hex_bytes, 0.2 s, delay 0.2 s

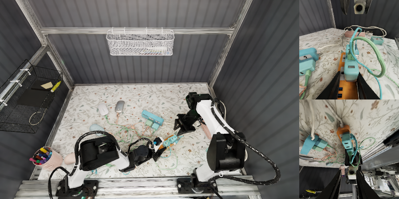R 145 719 361, -45 88 -16, 34 0 -94, 35. L 77 833 329, 80 25 54, 56 0 -83, 38. Camera 885, 0 78 63, 100 0 0

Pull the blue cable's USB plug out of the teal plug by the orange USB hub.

8128008517AF7FA783A108008008008008008009A6
